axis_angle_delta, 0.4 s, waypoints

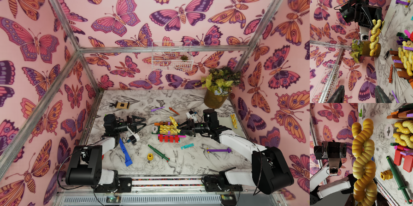R 258 -74 177, 13 94 -30, -2 -30 -95, 25. L 281 132 215, 22 -97 -1, -16 -3 -99, 45. Camera -120 61 885, 63 1 -78, -1 -100 -2

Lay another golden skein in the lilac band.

right position: -0.7 4.1 3.5; rotation: 0.99 -0.11 0.13 12.1; gripper: 0.0
left position: 0.8 -3.0 0.6; rotation: 0.16 -0.95 -0.27 9.7; gripper: 4.5
